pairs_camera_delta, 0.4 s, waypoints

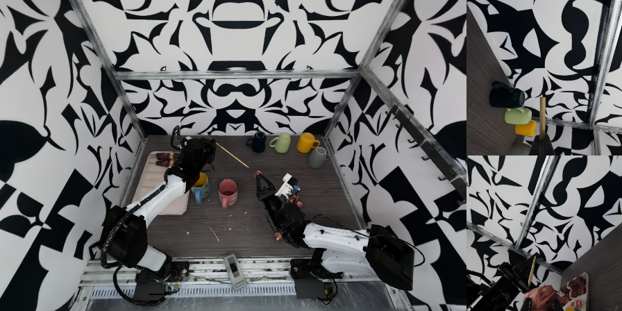R 101 81 748, -36 -82 44, 37 31 87, 17. L -85 -60 848, 31 -56 77, 18 -76 -62, 3. Camera 909, 1 -62 -78

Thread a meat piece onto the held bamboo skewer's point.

R: position x=-2 y=-6 z=-6 rotation rx=+0.8 ry=-0.7 rz=+0.5 grip=-3 | L: position x=-1 y=+2 z=+1 rotation rx=+0.1 ry=-0.3 rz=+0.1 grip=-3
